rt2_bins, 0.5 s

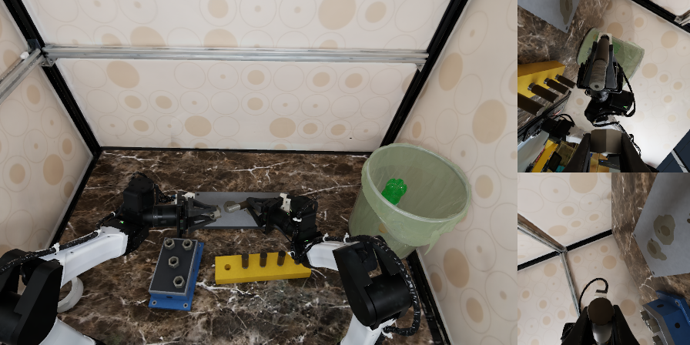R 403 -57 152, 60 78 -17, -36 7 -93, 21. L 330 48 203, 17 -97 -17, 45 -7 89, 26. Camera -99 -63 881, 65 -2 -76, 1 -100 3

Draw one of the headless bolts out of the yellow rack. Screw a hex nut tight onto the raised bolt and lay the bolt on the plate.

0 128 130 132 132 126 130 217 128 127 127 129 129 128 202
